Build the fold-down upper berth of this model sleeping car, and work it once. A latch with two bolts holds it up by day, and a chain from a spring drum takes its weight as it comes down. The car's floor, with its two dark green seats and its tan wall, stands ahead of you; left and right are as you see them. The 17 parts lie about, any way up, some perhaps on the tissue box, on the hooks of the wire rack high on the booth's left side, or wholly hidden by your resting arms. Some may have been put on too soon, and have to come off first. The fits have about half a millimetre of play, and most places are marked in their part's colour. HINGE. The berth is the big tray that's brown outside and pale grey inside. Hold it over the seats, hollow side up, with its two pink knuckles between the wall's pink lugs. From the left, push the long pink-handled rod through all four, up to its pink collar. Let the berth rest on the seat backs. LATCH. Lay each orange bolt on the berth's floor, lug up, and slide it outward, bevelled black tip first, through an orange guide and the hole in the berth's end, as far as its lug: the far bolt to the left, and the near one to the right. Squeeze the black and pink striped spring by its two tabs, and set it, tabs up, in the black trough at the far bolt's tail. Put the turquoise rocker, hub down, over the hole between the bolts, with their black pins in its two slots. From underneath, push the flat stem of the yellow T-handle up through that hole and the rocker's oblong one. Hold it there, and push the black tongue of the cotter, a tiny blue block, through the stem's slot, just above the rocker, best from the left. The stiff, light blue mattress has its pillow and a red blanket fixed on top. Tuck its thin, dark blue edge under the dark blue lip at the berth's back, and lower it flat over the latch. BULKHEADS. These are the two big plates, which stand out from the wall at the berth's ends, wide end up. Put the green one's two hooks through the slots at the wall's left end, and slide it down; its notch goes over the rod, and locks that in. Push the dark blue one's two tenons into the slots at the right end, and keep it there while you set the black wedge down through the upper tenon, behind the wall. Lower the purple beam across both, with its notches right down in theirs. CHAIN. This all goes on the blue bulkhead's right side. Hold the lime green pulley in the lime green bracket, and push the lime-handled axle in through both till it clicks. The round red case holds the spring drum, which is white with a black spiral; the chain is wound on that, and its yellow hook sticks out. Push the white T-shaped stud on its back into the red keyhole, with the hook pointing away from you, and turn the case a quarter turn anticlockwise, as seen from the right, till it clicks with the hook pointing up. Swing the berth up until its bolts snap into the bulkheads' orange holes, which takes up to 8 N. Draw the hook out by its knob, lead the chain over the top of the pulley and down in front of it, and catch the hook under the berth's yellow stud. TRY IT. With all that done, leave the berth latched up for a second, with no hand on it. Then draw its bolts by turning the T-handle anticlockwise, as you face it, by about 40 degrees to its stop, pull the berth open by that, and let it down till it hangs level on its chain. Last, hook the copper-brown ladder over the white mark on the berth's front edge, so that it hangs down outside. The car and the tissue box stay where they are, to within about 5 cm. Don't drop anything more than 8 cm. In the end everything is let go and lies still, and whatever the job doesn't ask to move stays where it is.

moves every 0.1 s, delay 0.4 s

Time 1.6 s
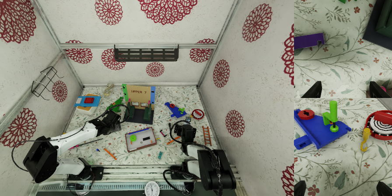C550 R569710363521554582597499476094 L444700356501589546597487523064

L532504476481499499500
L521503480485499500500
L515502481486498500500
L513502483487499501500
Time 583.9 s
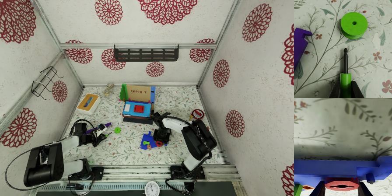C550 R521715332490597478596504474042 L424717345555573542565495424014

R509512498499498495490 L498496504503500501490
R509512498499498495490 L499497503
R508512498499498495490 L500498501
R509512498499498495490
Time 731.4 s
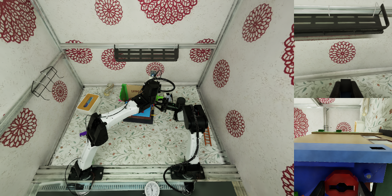C550 R513681395404499526499600500042 L511636411512509599599499488013

L502506501
L504506500
L505507500
L505507500
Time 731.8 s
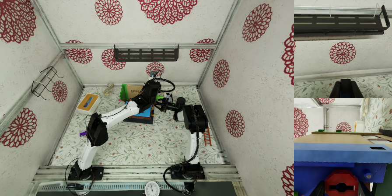C550 R513681395404499526499600500042 L511636411511508599599498489014

L504507501
L503507501
L503507501
L503507501
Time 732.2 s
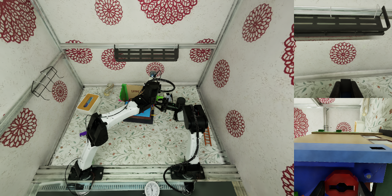C550 R513681395404499526499600500042 L511636411511507599599498489014

L504507501
L504507501
L504507501
L502502501
L501497500500501500490
L500494500
L500491501500502501490
L500493501
L502494500
L501496500
L501497500
L501498500
hold
L500499500
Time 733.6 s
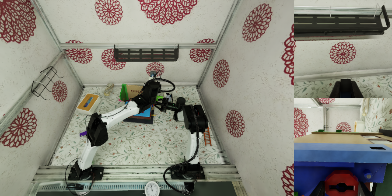C550 R513681395404499526499600500042 L511636411511508599599498489014

L499500500
L498501500
L498500500
L498501501
L498501501
L499502501
L500502501
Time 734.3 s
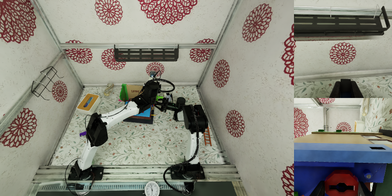C550 R513681395404499526499600500042 L510636411511507599599497489014

L501503501
L503504501
L502504501
L502505501
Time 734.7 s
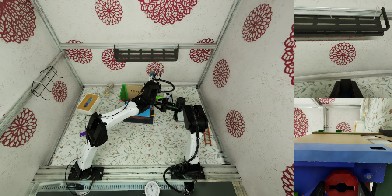C550 R513681395404499526499600500042 L510636411511507599599497489014

L501506501
L501506501
L501506501
L501506501
L501506501
L501506501
L501506501
L501506501
L501506501
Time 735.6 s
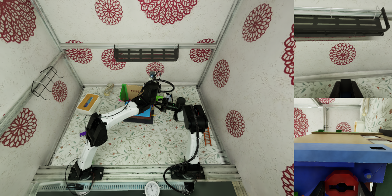C550 R513681395404499526499600500042 L510636411511506599599497489014

L501506501
L501501500499501501490
L500496500
L502494500
L504492500
L506492500
L507492500500501501490
L505494500
L504495500
L504496500
L504498500
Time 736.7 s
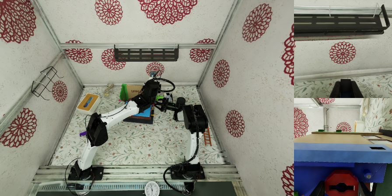C550 R513681395404499526499600500042 L511636411512509599599499488013

L504498500
L505499500
L505499500
L506500500
L507500500
L507501500
L508501500
L508502500
L508502500
L506503500
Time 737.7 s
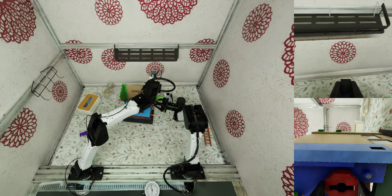C550 R513681395404499526499600500042 L511636411511509599599499489014

L505503501
L503504501
L504505501
L505506500
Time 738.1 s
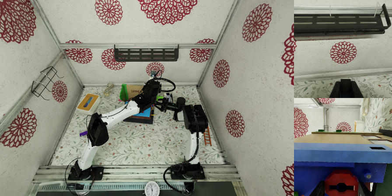C550 R513681395404499526499600500042 L511636411511509599599499489014

L505505500
L506507500
L506507500
L506507500
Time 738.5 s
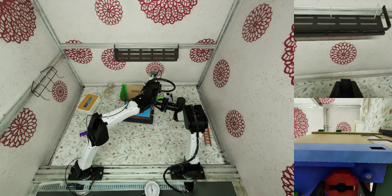C550 R513681395404499526499600500042 L511636411510508599599498490014

L506507500
L505507500
L506507500
L505507500
L506507500
L506507500
L504502500
L502498500500501500490
L501496500498502501490
L499492501497502501490
L500493501497502501490
L501494500
L502496499
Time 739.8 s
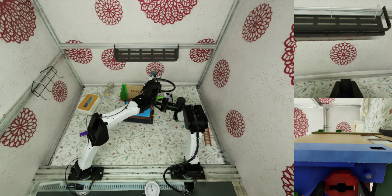C550 R513681395404499526499600500042 L511636411510507599599498490014

L501496499
L501497499
L501498499
L501498500500501500490
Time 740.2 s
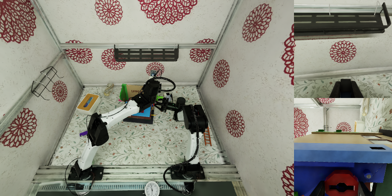C550 R513681395404499526499600500042 L511636411511511599599499489014

L501498500501502502490
hold
L501499499501502503490
L502499499500502503490
L501499499500502503490
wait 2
L501499499500501501490
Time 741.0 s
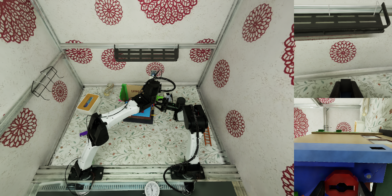C550 R513681395404499526499600500042 L511636411512510599599500488014

hold
L501500499500501499490
L501500499500501498490
L501500499499501497490
L501500499499501495490
L501500499499501495490
L501500499499501494490
L502500499499501495490
L502501499499501495490
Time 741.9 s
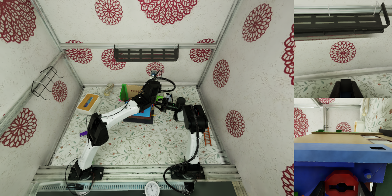C550 R513681395404499526499600500042 L511636411512510599599500488013

L503501499499502496490
L503501499499502497490
L504501499500503498490
L504501499500503499490
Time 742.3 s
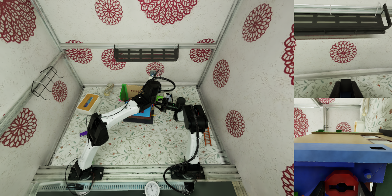C550 R513681395404499526499600500042 L510636411511510599599498490014

L504501499500503501490
L504501499500503502490
L504501499500503503490
L504502499500503505490
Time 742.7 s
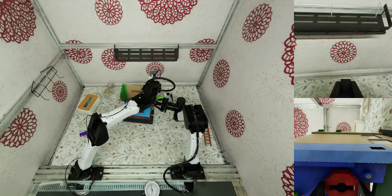C550 R513681395404499526499600500042 L510636411510510599599497490014

L504502499500503505490
L503502499500503505490
L502502499500502505490
L502502499500502505490
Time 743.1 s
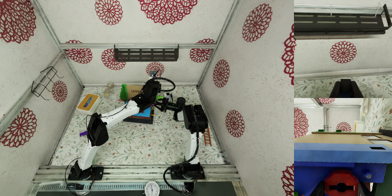C550 R513681395404499526499600500042 L510636411511510599599498489014

L501503499500501504490
L501503500
L500503500499501501490
L500503500499500500490
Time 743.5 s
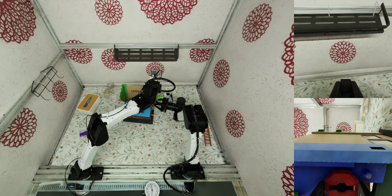C550 R513681395404499526499600500042 L511636411512510599599500488014

L500503500499500498490
L500503500499500497490
L500505500499500497490
L500506500499500497490
